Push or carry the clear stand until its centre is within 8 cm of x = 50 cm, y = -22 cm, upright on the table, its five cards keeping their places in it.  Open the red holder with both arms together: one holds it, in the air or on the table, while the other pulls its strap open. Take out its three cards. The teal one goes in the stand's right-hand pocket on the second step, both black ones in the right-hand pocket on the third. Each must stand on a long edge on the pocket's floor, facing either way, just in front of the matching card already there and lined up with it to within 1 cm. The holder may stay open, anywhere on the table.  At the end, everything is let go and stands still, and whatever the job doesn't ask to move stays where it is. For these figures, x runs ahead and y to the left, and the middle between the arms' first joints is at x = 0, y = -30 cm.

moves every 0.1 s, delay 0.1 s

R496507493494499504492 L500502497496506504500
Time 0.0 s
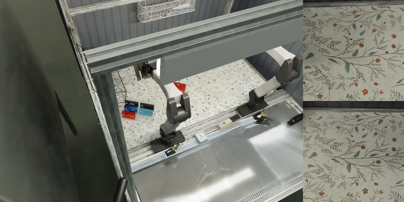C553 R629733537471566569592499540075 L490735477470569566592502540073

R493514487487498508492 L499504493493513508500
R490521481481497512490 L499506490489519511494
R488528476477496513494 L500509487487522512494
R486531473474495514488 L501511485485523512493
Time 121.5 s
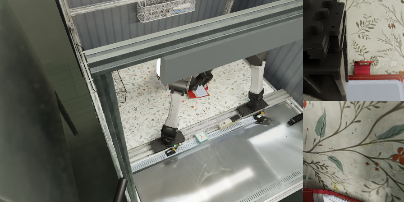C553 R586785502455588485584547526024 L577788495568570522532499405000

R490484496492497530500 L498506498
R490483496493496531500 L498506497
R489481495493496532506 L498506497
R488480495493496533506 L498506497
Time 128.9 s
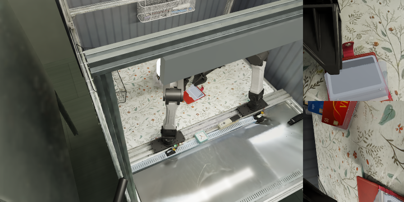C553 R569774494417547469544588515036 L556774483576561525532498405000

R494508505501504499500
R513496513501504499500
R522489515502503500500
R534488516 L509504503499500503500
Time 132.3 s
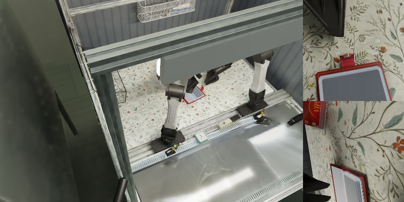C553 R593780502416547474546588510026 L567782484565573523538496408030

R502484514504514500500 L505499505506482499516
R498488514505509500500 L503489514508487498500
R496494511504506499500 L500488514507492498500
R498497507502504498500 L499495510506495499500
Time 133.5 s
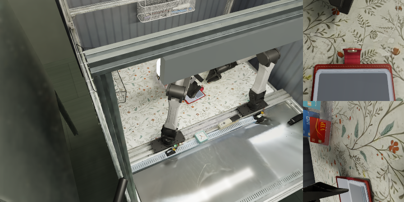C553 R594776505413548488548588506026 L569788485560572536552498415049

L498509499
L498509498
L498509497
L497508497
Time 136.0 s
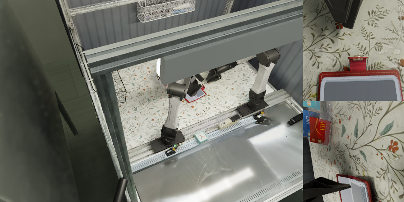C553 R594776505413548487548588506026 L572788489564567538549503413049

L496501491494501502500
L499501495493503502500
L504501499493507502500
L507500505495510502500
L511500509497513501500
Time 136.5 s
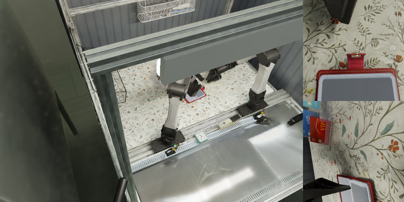C553 R594776505413548487548588506026 L571788488563571533547499412049

L512501509498515500500
L513501509499515499500
L513501509499516499500
L512501508499515499500
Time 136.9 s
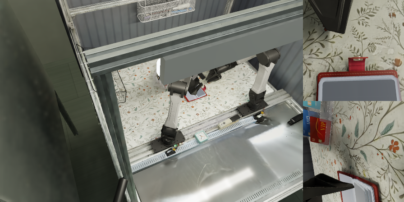C553 R594776505413548487548588506026 L574788491565573522535497406049

L511502508500514499500
L510502506500512499500
L509502506500511499500
L510502507500511499500
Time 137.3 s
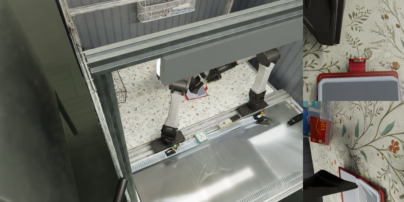C553 R594776505413548487548588506026 L576788493566573516526497404049

L511502507500511499500
L509502506500509499500
L508502504501506499500
L507502503501505498500
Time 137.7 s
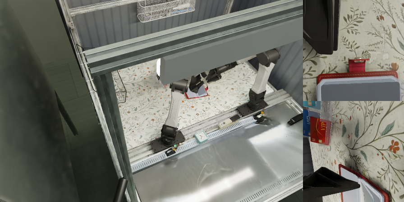C553 R594776505413548487548588506026 L577788495567574510519496402049

L507502503501504498500
L507502503501503498500
L507502503500503498500
L506502503
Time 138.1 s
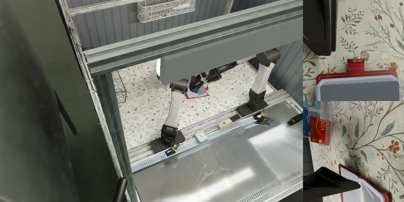C553 R594776505413548487548588506026 L577788495567573509517496402049

L505502502
L503502501
L502502500
L502502500
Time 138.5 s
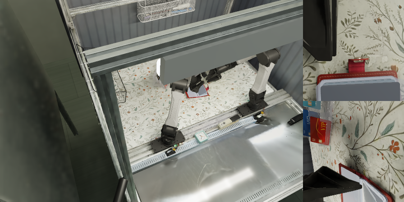C553 R594776505413548487547588506026 L578788495568573508516496401049

L501502500
L501502500
L501502500
L501502500
L501502500
L501502500
hold
L501502500
R498505498500498500496
R496511496500496500500 L501502500
R494516494500495500493 L501502500
R493520493499494500500
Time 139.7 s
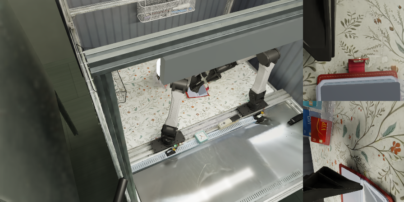C553 R593776505413548486547588508020 L578788495568573508515496401049

R491518492499495499500
R489513495500497500500
R487509497
R487508499
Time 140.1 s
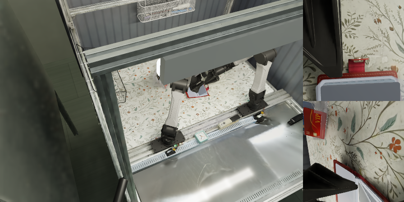C553 R591779503414548482547588509018 L578788495568573508515496401049

R491509500
R493511500
R493513500499502498500
R494514500498502497500
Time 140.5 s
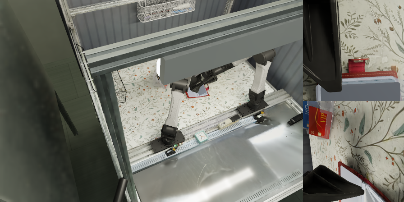C553 R588779502413546482545589511017 L578788495568573508515496401049

R492515499499501497492
R489517499500501497492
R489517498
R490517499502500497505
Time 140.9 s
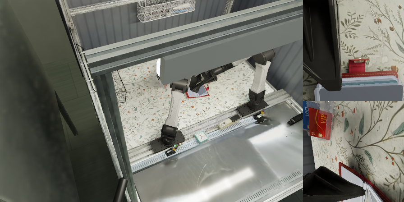C553 R588778502412544481543590508009 L578788496568573508515496401049

R491520499502500496500
R492521499502501495500
R494523499503501494500
R495524499503502493500
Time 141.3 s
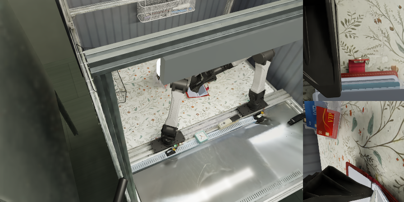C553 R586777502411541479540591508009 L578788496568573508515496401049

R496526499503502492500
R497526500502502492500
R498527500502502492500
R498527500502503491500
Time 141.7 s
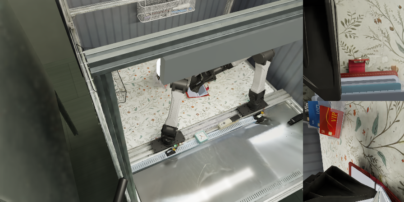C553 R586776502411540479539592508009 L578788496568573508515496401049

R498527500502503491500
R498527500502503491500
R498528500502503491500
R498528500502503491500
R499528500502503491500
R499528500502503491500
R500500500500500500500
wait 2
R500503500
R500503500
R507501502501502497500
R515499504501503495500
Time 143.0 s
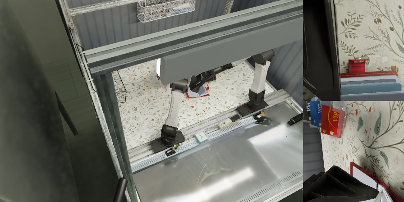C553 R586776502411540479539592508009 L578788496568573508515496401049

R514499504501503495500
R515505504501503494508 L501502499
R513511503501502493508
R513514502501502493500
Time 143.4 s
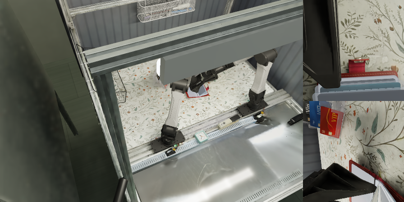C553 R589775502412543481542590509015 L578788496568573508515496401049

R510511503501501494500
R507511503501501496500
R504512502501501497500 L500502499
R503514502500501497500
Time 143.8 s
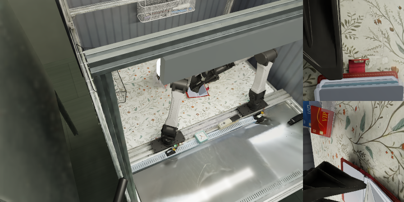C553 R591777503413546481545589510016 L579788496568572508515496401049

R503516502500501497500
R503518502500501497500 L499502499
R503516502
R502513501
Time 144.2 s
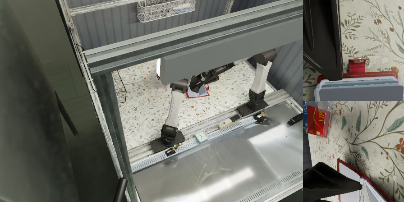C553 R591779503414547481546588510016 L579788496568572508515496401049

R502511501
R503511501 L499502499
R503511500 L499502499
R503511500 L499502499
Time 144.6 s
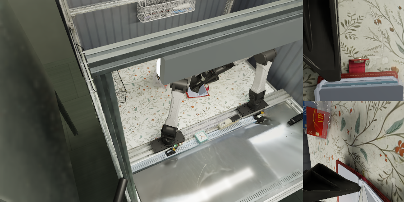C553 R591779503414548482546588511016 L579788496569572508515496401049

R503509500 L499502499
R503506499 L499502499
R502504499 L499502499
R502503498 L499502499
